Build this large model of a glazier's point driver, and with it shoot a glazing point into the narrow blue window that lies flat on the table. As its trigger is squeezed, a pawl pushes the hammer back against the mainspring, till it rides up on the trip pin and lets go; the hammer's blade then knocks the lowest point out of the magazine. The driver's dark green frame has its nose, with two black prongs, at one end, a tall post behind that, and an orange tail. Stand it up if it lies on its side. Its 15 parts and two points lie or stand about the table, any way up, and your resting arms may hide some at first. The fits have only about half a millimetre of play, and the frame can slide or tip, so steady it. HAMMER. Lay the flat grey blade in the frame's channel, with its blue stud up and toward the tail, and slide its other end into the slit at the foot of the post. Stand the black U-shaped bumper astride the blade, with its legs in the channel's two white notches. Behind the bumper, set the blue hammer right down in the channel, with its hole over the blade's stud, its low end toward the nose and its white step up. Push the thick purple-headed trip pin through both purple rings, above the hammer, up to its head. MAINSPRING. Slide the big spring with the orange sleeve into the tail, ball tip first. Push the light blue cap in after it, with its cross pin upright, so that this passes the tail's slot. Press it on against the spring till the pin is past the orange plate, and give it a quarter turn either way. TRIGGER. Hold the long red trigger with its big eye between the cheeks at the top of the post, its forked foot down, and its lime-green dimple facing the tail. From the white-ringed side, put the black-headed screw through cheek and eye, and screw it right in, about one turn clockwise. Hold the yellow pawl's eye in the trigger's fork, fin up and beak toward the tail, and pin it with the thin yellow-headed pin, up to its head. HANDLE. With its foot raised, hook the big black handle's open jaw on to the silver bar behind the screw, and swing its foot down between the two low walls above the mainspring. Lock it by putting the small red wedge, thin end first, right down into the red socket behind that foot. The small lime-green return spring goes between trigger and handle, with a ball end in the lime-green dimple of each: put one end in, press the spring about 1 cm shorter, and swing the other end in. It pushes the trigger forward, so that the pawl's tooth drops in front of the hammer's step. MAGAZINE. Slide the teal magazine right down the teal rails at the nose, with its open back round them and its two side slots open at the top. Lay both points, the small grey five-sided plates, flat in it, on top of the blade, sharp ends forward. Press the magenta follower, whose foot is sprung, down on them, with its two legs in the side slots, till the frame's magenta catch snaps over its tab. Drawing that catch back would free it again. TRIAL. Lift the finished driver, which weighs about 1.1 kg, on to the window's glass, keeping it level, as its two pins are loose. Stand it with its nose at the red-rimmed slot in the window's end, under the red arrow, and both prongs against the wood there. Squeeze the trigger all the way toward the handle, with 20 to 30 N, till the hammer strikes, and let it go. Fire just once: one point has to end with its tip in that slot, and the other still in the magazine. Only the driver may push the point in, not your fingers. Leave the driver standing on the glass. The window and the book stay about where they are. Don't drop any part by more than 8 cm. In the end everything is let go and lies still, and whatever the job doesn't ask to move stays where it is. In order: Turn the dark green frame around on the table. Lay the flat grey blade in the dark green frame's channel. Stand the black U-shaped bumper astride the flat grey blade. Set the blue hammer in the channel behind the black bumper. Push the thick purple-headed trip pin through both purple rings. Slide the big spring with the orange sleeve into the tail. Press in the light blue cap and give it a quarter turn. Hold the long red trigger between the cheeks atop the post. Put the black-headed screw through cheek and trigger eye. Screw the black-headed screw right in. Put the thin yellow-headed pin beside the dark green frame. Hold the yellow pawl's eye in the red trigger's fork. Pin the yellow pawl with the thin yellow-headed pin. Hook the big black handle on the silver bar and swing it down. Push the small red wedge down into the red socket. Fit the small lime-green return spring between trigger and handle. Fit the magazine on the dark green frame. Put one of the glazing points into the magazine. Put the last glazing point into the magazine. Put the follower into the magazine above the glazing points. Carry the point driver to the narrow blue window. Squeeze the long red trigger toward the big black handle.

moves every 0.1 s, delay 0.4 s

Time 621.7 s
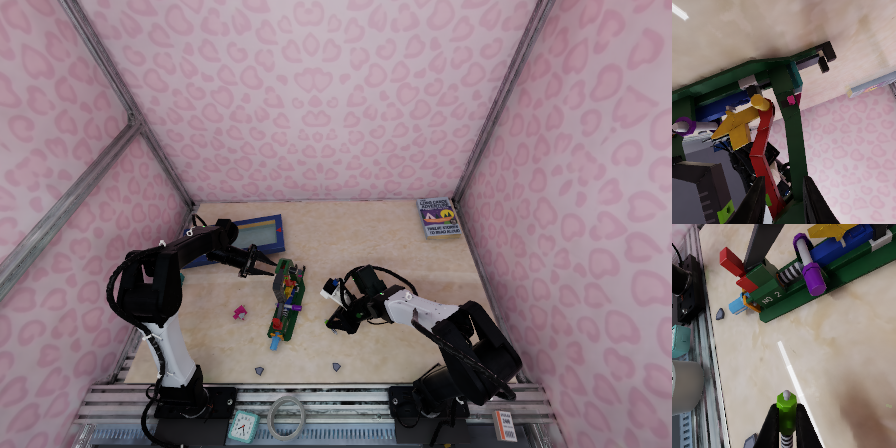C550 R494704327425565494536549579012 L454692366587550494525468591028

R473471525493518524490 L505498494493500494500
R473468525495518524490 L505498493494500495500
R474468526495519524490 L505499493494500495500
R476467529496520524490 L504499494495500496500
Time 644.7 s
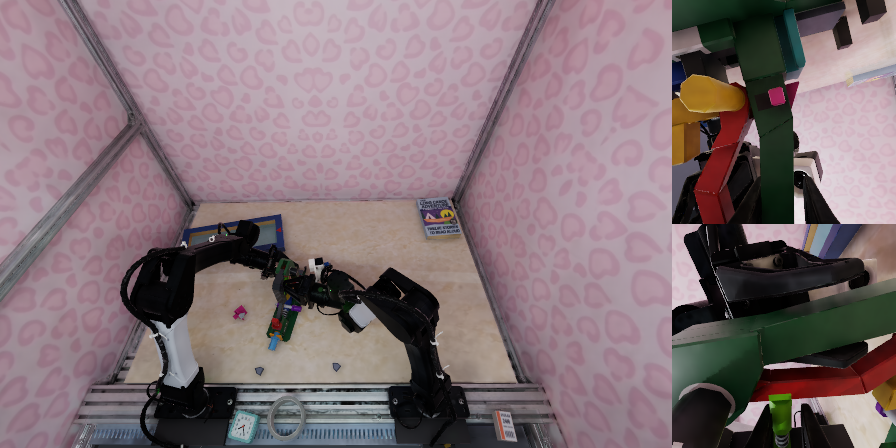C550 R460689350404508527507600497020 L469693366592538490520476595028

R500498500 L497510499500499504500
L497509499500499504500
L497508500500499504500
L498505501
L499503501
L499502500
hold
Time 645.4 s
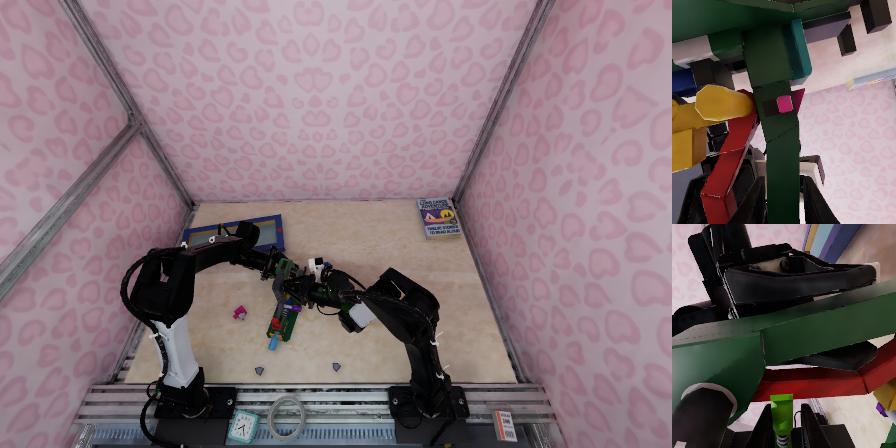C550 R460688350404508527507600497020 L469695365591540490520477595028

hold
hold
R501498501 L495498501
R503498502 L490496502
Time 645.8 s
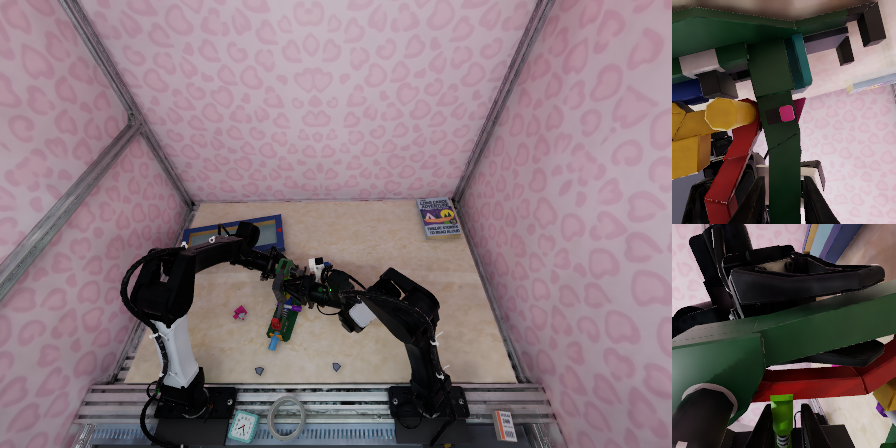C550 R460688350404508528507600497020 L469696365590542491520477595028

R505498501 L481492503
R507497498 L476488504
R509499495 L476488503503501501500
R512499495 L478491499503502503500
R514502493 L478496495506504507506
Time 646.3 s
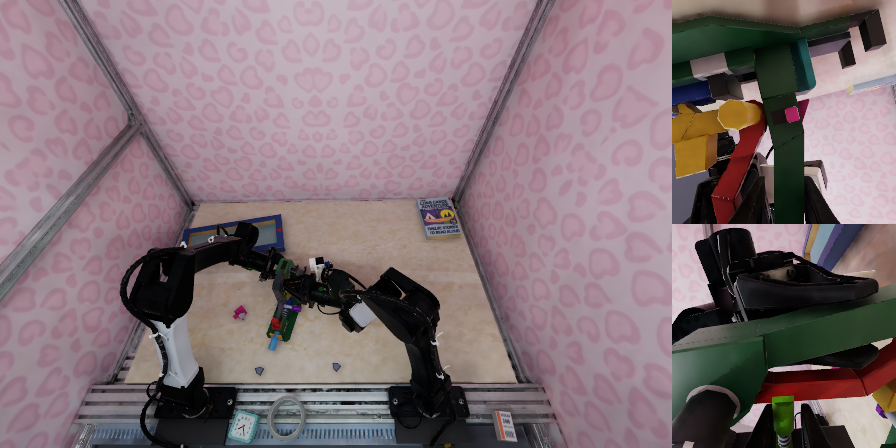C550 R461688351404507528507600497020 L466696365590542491520478596028

R516502491 L476498494509505510506
R519503489501498499500 L471499494514506514510
R521502488502498498500 L467497494517507517507
R518503488506497494500 L464495494520508519511
